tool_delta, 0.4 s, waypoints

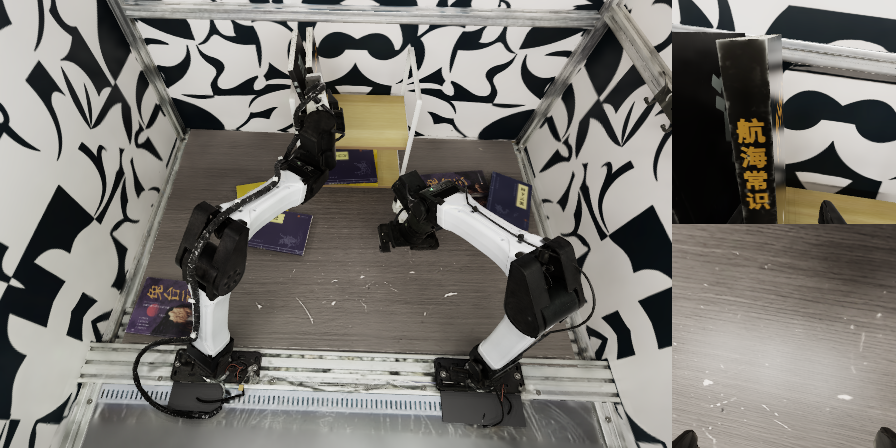R 175 809 405, -15 99 6, 98 14 13, 89. L -27 570 677, -4 -5 100, 99 -13 4, 34. Camera 904, 1 86 50, 100 -2 0

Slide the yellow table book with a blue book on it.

R500500500500500500501 L502505404498494505512
